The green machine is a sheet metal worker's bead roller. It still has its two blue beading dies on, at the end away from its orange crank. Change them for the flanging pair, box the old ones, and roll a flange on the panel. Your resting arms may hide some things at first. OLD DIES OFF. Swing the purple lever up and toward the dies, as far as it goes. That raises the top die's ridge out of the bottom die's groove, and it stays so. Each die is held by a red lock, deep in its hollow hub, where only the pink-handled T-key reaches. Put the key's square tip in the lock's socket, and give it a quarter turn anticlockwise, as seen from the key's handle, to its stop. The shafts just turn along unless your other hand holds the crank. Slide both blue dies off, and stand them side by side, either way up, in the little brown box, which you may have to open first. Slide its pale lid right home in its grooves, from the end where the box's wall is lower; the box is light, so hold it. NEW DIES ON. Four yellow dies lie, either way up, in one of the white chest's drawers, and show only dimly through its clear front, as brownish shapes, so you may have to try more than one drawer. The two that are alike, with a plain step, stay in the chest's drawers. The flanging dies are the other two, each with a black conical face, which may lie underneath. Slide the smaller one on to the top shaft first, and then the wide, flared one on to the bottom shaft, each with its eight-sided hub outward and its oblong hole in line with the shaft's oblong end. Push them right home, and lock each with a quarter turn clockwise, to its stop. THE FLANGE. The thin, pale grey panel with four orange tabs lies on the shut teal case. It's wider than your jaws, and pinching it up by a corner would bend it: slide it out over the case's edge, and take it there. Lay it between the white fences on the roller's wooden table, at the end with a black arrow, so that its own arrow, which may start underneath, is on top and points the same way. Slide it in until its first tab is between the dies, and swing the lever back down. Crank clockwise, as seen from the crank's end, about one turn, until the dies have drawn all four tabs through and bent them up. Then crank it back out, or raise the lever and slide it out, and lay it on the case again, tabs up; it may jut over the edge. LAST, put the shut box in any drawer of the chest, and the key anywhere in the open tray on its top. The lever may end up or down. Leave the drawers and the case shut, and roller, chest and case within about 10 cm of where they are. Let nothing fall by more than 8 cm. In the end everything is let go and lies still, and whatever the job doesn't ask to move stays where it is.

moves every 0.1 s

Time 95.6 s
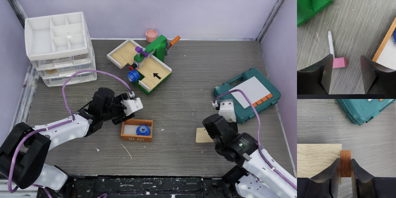C560 R576716337534561572591461489017 L478728367561559553537538415046

L491453547529491473500
L489452547529490473500
L488455545528490473500
L492456545526491475500
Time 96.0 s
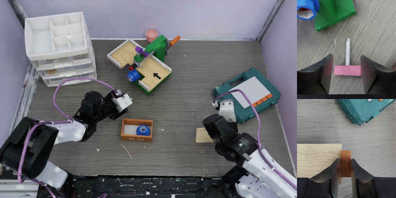C560 R576716337534561572591461489017 L475726375567536565552541425046

L496454545525491477500
L499452541523492481500
L501454535520493486500
L502456532517494490500
